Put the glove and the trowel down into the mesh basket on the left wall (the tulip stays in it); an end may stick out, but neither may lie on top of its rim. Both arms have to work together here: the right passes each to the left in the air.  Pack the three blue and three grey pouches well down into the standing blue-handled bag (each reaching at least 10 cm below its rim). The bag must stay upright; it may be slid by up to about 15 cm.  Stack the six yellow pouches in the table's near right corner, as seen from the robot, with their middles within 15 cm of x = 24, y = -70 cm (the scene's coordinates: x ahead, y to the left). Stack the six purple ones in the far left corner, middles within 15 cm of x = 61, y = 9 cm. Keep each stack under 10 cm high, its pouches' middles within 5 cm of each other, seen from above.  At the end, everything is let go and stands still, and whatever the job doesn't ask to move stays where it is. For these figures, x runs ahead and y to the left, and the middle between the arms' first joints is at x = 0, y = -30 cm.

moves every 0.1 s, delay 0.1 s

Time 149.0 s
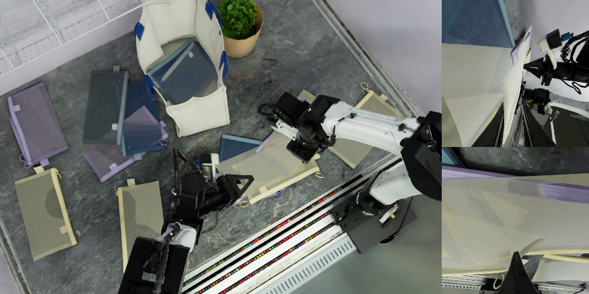C576 R555750314508600496563498578000 L518742291582537544530407522024

R509510489495500497500 L507489505506503496492
R510510489495501497500 L507491505506502497492
R509510489495501497500 L507491505506502497493
R509510488495500497500 L505492505505501498494
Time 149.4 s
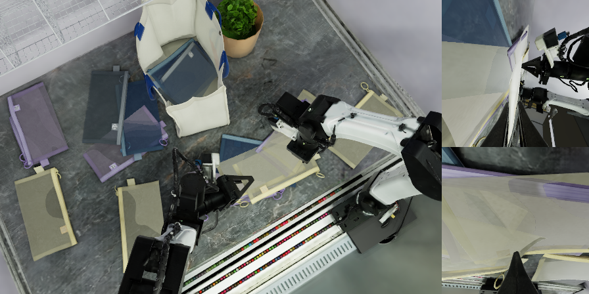C576 R555750314508600497563498578000 L519741291583534544528406520013

R509510488495500497500 L504493505504501498495
R509511488495500497500 L503493504503501499495
R509511488495500497500 L503496504502501499495
R509511488495500497500 L502499503
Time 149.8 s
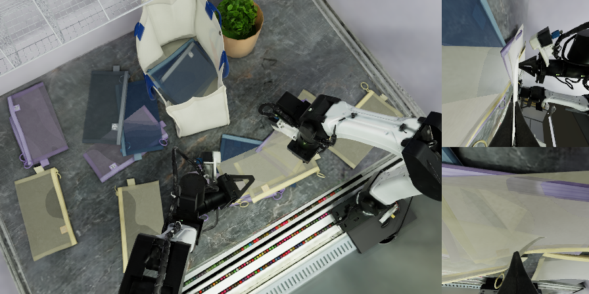C576 R555750314508600496563498578000 L520739292585530543526405516003

R508511488495500497500 L500503502
R508511488495500497500 L500505501
R508511488494500497500 L500504501
R512505484492500495500 L500502501498498501506
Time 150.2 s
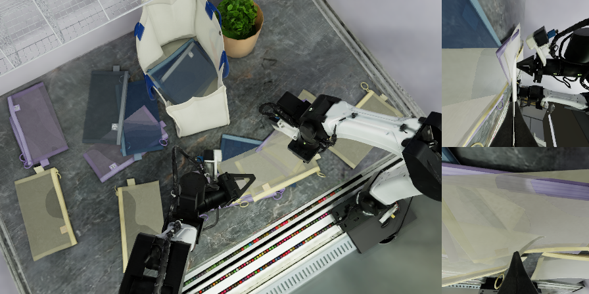C576 R556749314509600497563497577000 L520738293586529543525404514002

R516499480490500492500 L500499500498499500500
R515479481490500492500 L501482499500499495500
R515459481490499492500 L500464499502499491500
R505447496496501499500 L497454500505499489500
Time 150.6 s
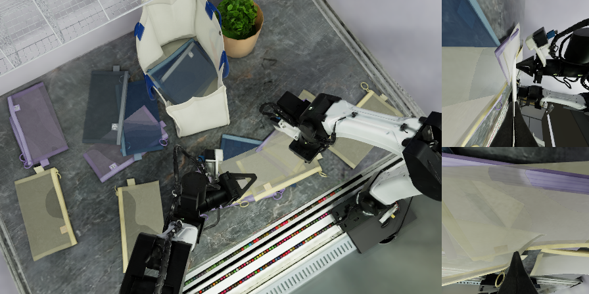C576 R558748313512599494563497577000 L521737293586528543523404516002

R494440515504502506500 L496448499508499490500
R490443539513506514500 L496461496507500492500
R491449556517509517500 L496475494505501495500
R493453565520511519500 L496488493502501497500
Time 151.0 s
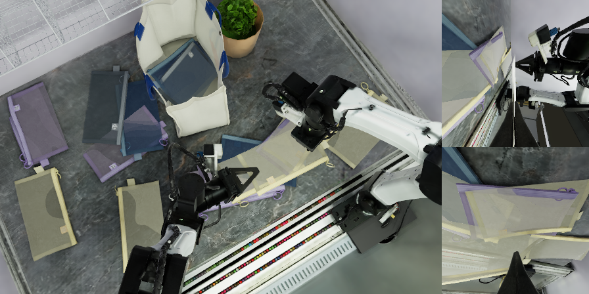C576 R555732320505600499568497573000 L521725295587518546515402511002

R491453569522511519500 L496495492
R489450571523511520500 L496496492
R488447573524512521500 L495497492
R491449569523511520500 L496498493
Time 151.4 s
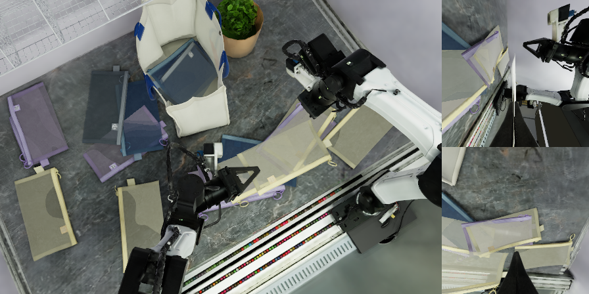C576 R555721341490598518579497561000 L521724294587516546513401510002

R494454564520511517500 L496500495
R494468543514507512500 L497501498
R493478526509503508500 L498501499
R493485512506500505500
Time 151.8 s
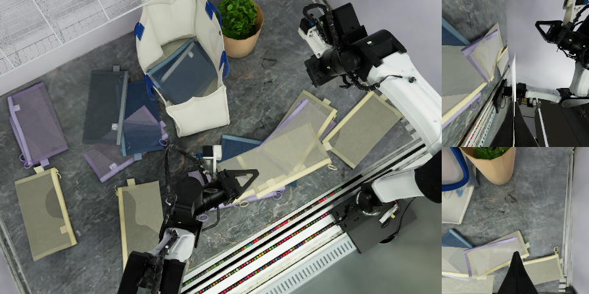C576 R555711357481592535586498551000 L521723293588516545513401510002

R494487508505500504500
R493487507504500504500
R494487507504500504500
R495488506504500503500
